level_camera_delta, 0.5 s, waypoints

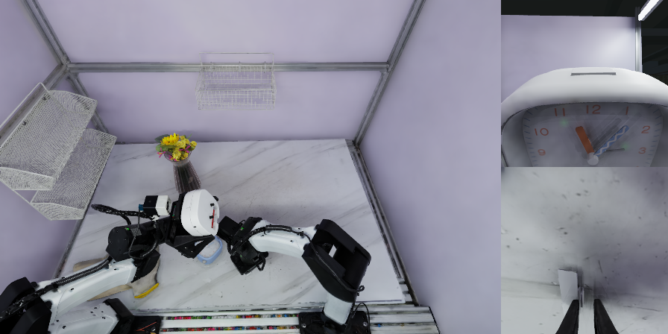R 2 870 294, 0 100 1, 82 -1 58, 12. L -84 514 273, 89 -45 1, 1 0 -100, 90. Camera 889, 0 78 63, 100 -1 0

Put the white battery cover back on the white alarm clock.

R495489502498500500499 L500500500500500500459
